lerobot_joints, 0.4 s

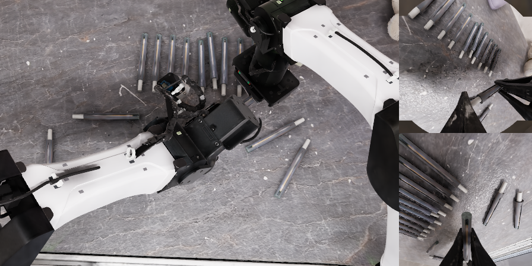R joints 29 120 97 -66 -3 82, 347 -99 79, -3 6 -100, -80 -61 -1, 13. L joints -56 106 65 -20 -23 -84, 295 -18 77, 57 -17 -80, 41 -79 46, 0. Camera 6 13 838, 33 -1 -94, -2 -100 0
{"right_j1.pos": 29.4, "right_j2.pos": 120.2, "right_j3.pos": 96.6, "right_j4.pos": -66.0, "right_j5.pos": -3.4, "right_j6.pos": 81.8, "right_grip.pos": 14, "left_j1.pos": -55.8, "left_j2.pos": 105.7, "left_j3.pos": 64.7, "left_j4.pos": -19.7, "left_j5.pos": -22.5, "left_j6.pos": -83.7, "left_grip.pos": 0}

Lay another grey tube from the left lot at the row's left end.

{"right_j1.pos": 22.2, "right_j2.pos": 130.2, "right_j3.pos": 112.1, "right_j4.pos": -72.2, "right_j5.pos": 0.4, "right_j6.pos": 51.0, "right_grip.pos": 0, "left_j1.pos": -31.9, "left_j2.pos": 95.8, "left_j3.pos": 59.2, "left_j4.pos": -34.0, "left_j5.pos": -7.2, "left_j6.pos": -21.3, "left_grip.pos": 38}
